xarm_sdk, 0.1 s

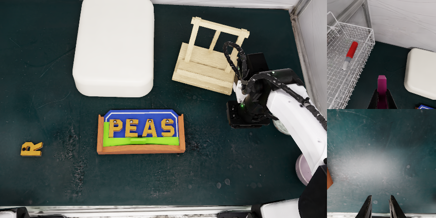R 264 -263 106, 0 0 -100, 1 -100 0, 26. L 320 357 455, 79 24 -57, 28 -96 -2, 11. Camera -5 5 860, 38 -7 -92, -3 -100 7
right.set_servo_cartesian([263.8, -263.2, 105.8, -179.9, 0.0, 0.7])
right.set_gripper_position(236)
left.set_servo_cartesian([320.1, 357.2, 455.3, -178.1, -55.5, 14.4])
left.set_gripper_position(100)

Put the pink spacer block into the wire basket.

right.set_servo_cartesian([263.9, -263.2, 105.7, -179.9, -0.1, 0.8])
right.set_gripper_position(231)
left.set_servo_cartesian([332.5, 385.9, 469.8, -178.5, -56.9, 12.6])
left.set_gripper_position(0)
